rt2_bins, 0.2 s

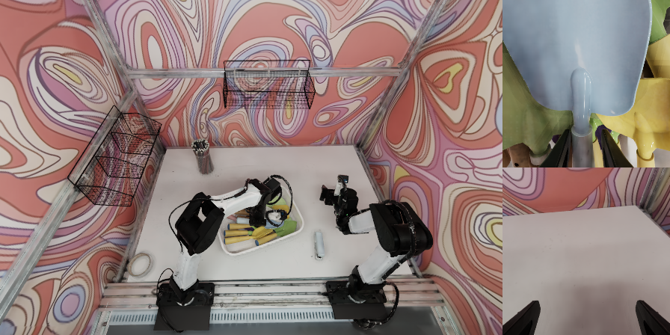R 407 -314 73, 92 -11 -39, -12 -99 -1, 93. L 258 42 51, 0 2 -100, -100 5 0, 32. Camera -122 64 892, 63 0 -78, -1 -100 -1

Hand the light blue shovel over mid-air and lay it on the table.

0 128 128 128 128 128 128 0 128 128 128 128 128 128 168
